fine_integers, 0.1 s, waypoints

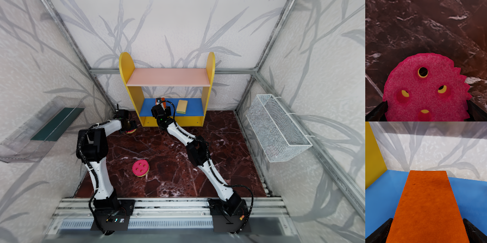R 594 101 181, 95 17 -27, 18 -98 2, 87. L 522 371 28, 47 21 -86, 43 -90 1, 85. Camera -50 -59 799, 64 0 -77, 0 -100 0
59442,10070,18114,-24207,-2389,-18298,8724,52156,37080,2761,-28545,-6474,-7965,8465

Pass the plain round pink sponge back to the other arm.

58688,9896,19801,-23964,-2188,-18539,8796,50899,37079,3383,-28572,-6468,-7716,6360
